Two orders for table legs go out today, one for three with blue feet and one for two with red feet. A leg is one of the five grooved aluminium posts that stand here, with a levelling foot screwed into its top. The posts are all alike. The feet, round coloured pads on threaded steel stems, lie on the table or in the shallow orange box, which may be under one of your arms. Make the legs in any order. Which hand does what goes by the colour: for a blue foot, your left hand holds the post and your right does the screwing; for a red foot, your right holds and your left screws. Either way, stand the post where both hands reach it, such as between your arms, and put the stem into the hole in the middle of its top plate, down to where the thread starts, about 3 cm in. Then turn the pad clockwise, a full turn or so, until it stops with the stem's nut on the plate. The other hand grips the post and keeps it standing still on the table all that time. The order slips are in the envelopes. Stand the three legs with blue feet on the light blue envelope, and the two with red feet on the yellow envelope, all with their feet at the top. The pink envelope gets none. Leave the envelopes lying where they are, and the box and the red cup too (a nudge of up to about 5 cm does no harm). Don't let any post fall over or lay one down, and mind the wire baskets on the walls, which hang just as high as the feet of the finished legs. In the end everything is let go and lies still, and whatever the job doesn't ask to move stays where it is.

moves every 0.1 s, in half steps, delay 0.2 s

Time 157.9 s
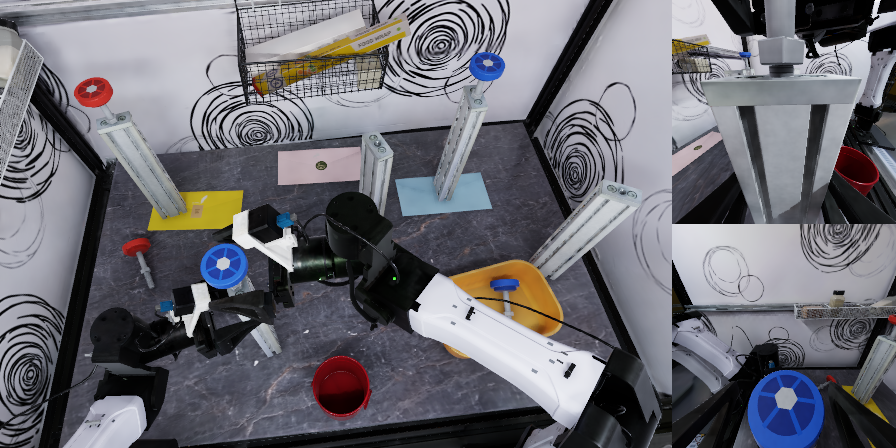C560 R462622302401502485485502599091 L469659305592499540540500408061

R522490474504434505500
R519490482505440503500
R517492489504446502500
R515496496502452499500
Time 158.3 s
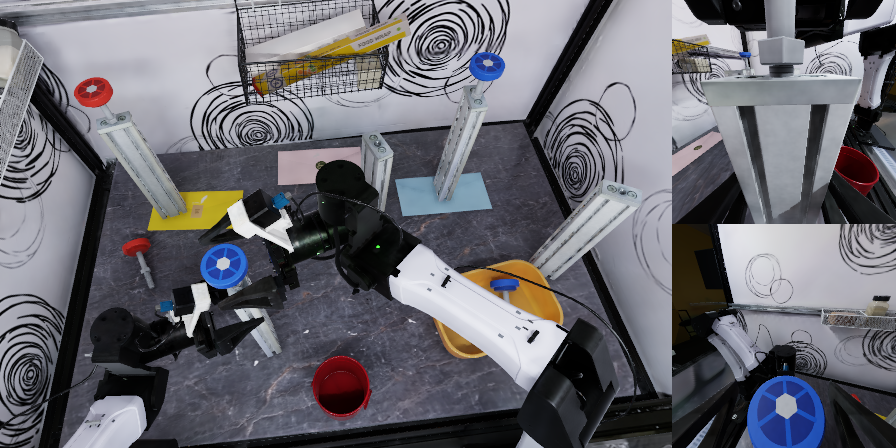C560 R462621300408500460460501592091 L469659305592499540540500408061

R515500496499466498500
R517506496497478497500
R517506496497488497500
R514500498499492498500
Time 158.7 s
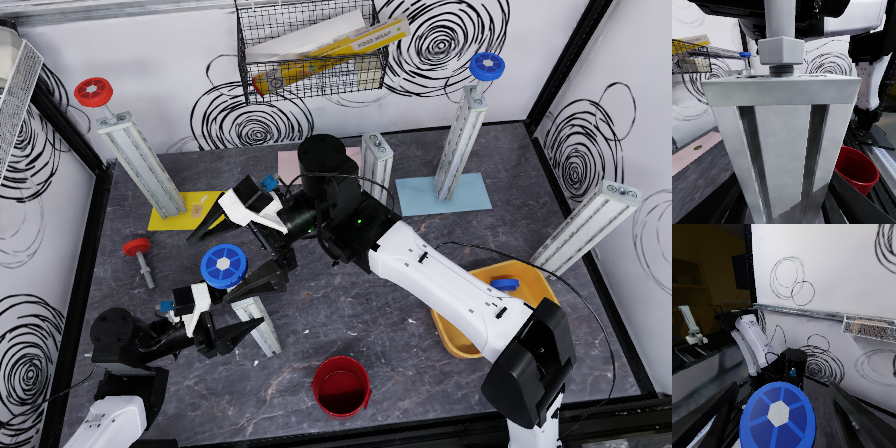C560 R462620300420499440440498580091 L469659305592499540540500408061

R511500501
R510500502
R507498505
R505498503
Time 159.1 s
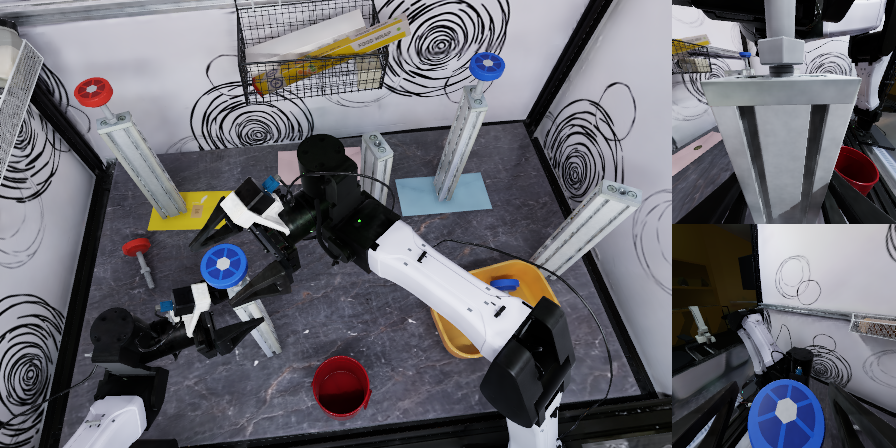C560 R463620299423500437437499577091 L469659305592499540540500408061

hold
hold
hold
hold
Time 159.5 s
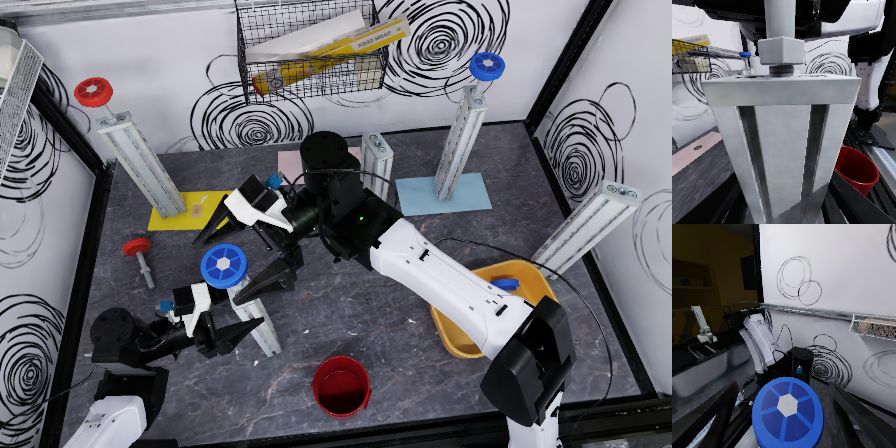C560 R464620300423500436436499577091 L469659305592499540540500408061

R498502501500500500460
R498502501500500500460
R498502501500500500465
R500502497500500500481
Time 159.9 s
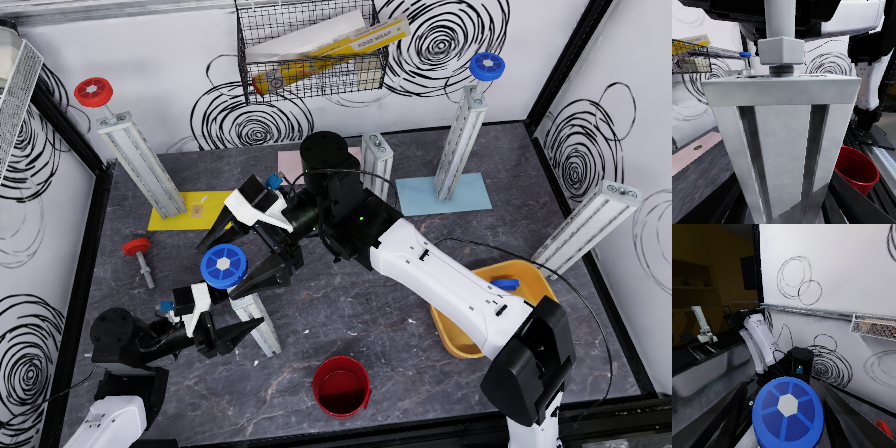C560 R464620300423500436436499577066 L469659305592499540540500408061

R500502497500500500482
R502502499500500500482
R495502509500516500490
R488502520500532500490
R490502522498548501490
R492502525497558500490
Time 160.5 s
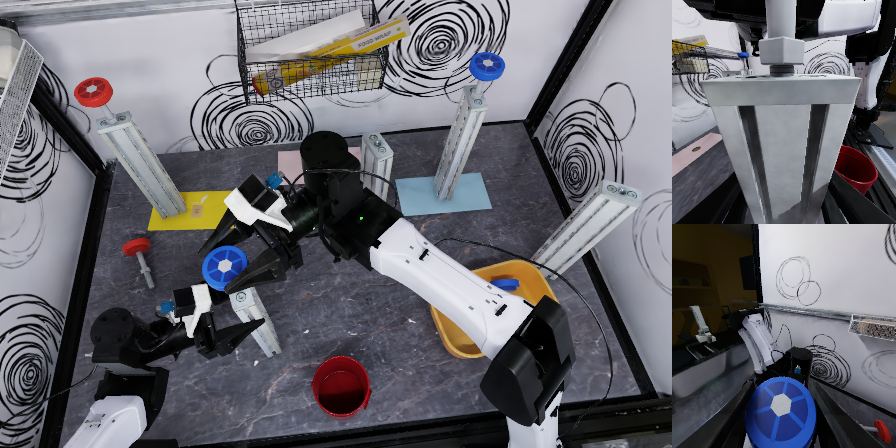C560 R463620300423500436436499577057 L469659305592499539539500408061

R493500526497564500490
R496500529497564500490
R498500528497566500490
R499500530497566500490
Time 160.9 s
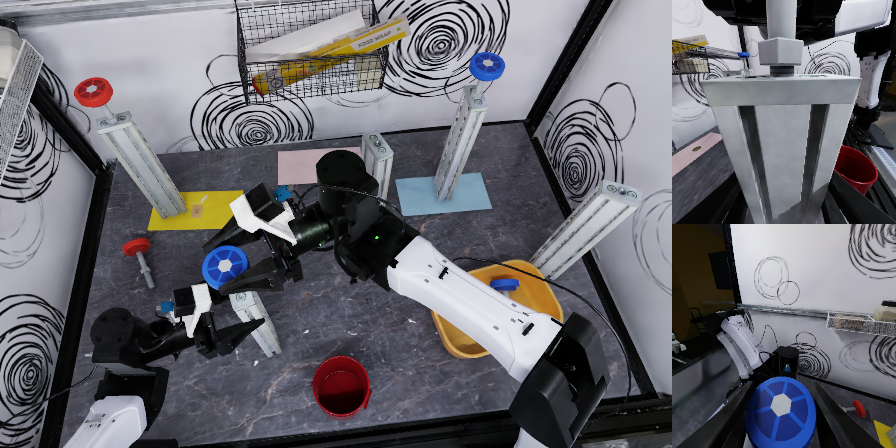C560 R463620301410499457457498590057 L469659305592499539539500408061

R502500530497568500490
R504500530497568500490
R507500533497570500490
R510500534497572500490
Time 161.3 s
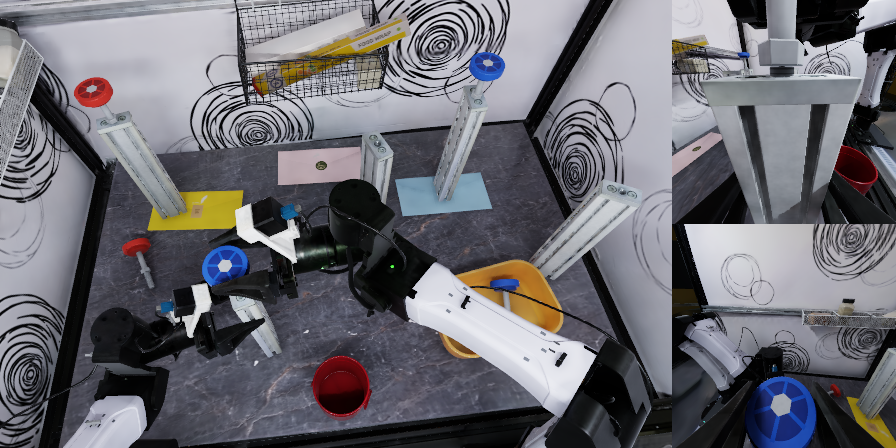C560 R463620302402499483483499598057 L469659305592499539539500408061

R511500532497572500490
R514500532498572501490
R516500531498572501490
R519500529498572501490
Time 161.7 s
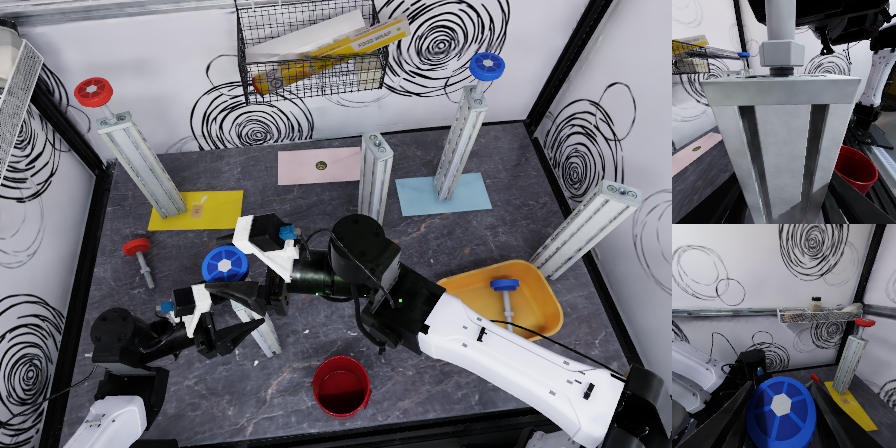C560 R462620303400499508508499600057 L469659305592499539539500408061

R520500527498570501490
R523500525500570500490
R526500522500570500490
R527500519498570501490
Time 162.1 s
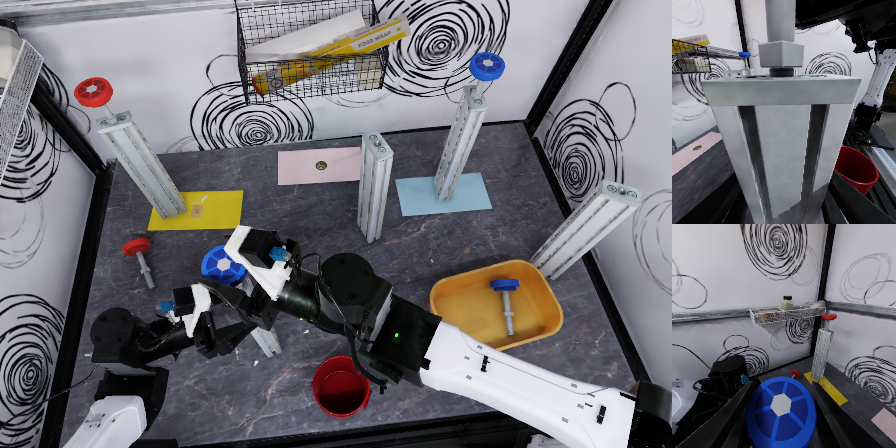C560 R462620305408499540540500592057 L469659305592499540540500408061

R528500518498568501490
R527500519498568501490
R527500519499570498490 L498502504
R528500518499570498490 L498502504
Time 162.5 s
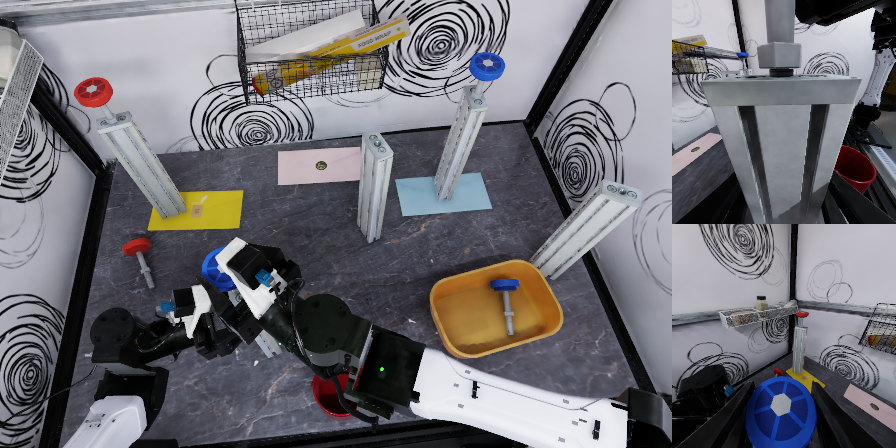C560 R463620305423499564564500577057 L469659305592499539539500408061

R528500515500568500490
R530500511500568500490
R531500508500568500490
R532500507500568500490
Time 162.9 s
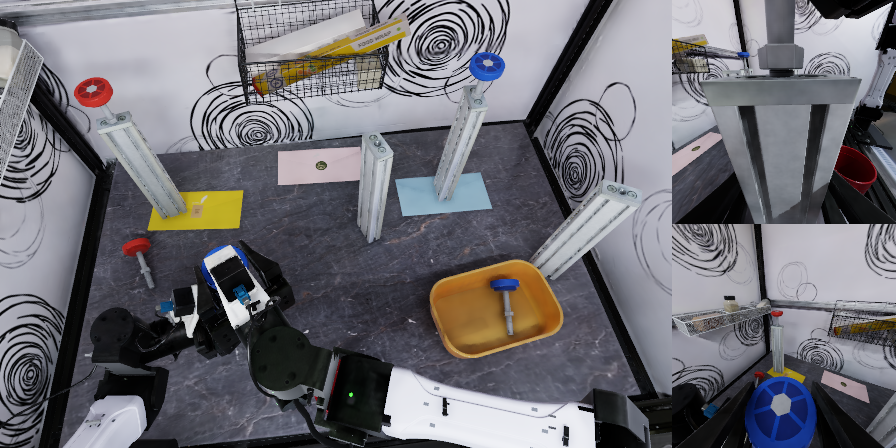C560 R464620306446499584584500555057 L469659305592499539539500408061

R532500504499566498490
R531500503499566498490
R524500501499560498490
R517500499500554500490
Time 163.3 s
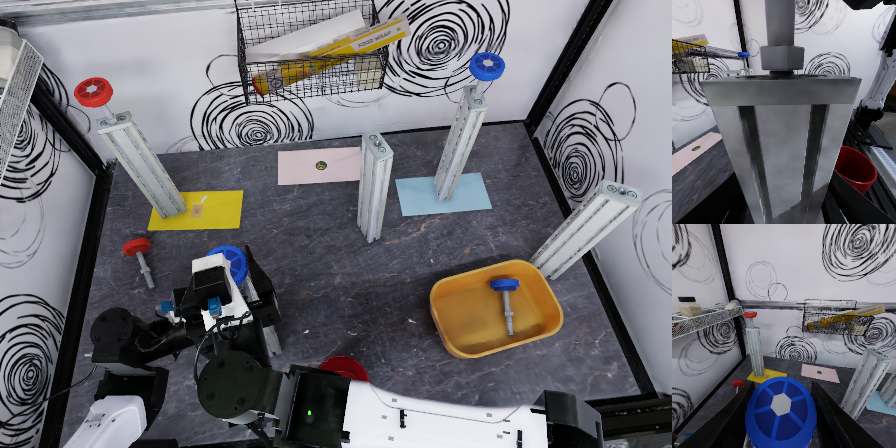C560 R465620306473499596596500527057 L469659305592499539539500408061

R510502497500548500490
R509500498500532500490
R507500496500518500490
R506500495499508498490
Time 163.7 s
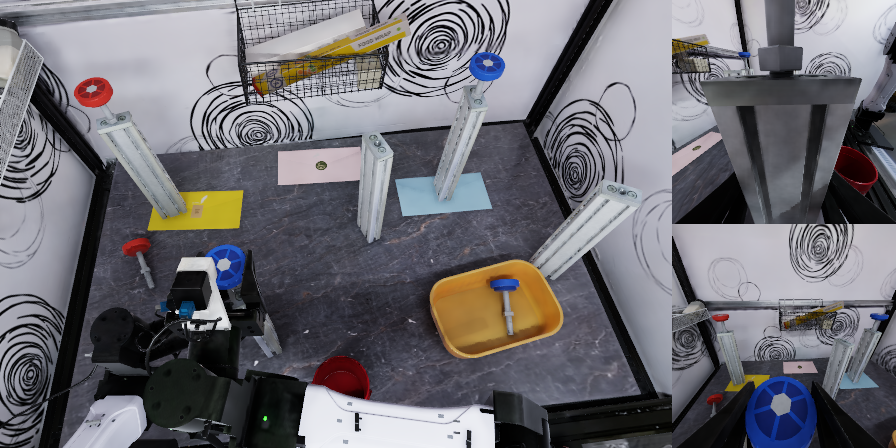C560 R465620307499499600600500501057 L469659305592499540540499408061

R503500495
R503500495
R503500495
R503500495
